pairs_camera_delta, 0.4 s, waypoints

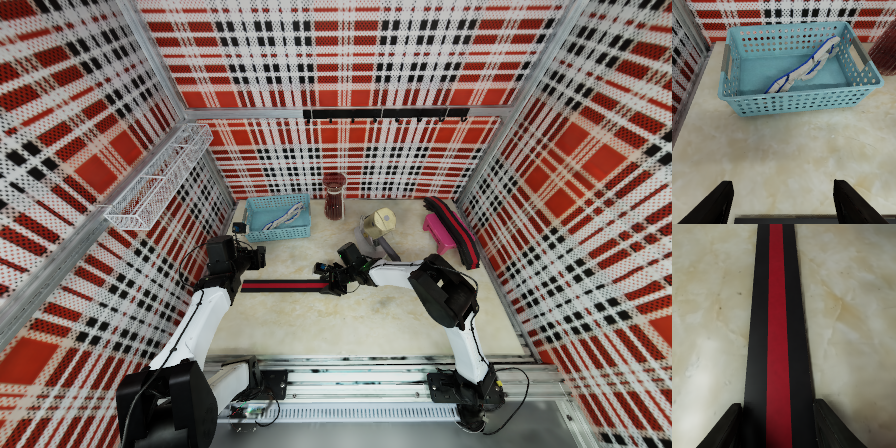R -49 229 829, -76 41 50, 1 -77 64, 49. L -284 88 748, 0 -25 97, 100 -1 -1, 70. Camera 798, 0 -64 -77

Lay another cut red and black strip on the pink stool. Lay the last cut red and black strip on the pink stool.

R: position x=+3 y=-23 z=-30 rotation rx=-0.2 ry=-0.2 rz=+0.4 grip=-13 | L: rotation rx=+0.1 ry=+0.0 rz=+0.0 grip=+1
